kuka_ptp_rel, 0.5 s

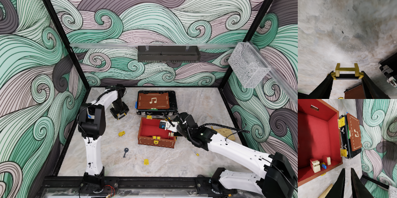R joints 45 70 45 -16 19 -53, 289 -95 180, 75 27 -60, 65 -14 75, 15. L joints -10 123 98 -66 1 -48, 405 234 63, 0 -1 -100, 63 -78 1, 62. Camera -139 40 871, 65 1 -76, 0 -100 0

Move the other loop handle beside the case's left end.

R: GRIP(15.5)
L: PTP_REL {A1 -2.57, A2 -0.91, A3 -2.61, A4 1.82, A5 0.21, A6 -22.31}
L: GRIP(21.1)
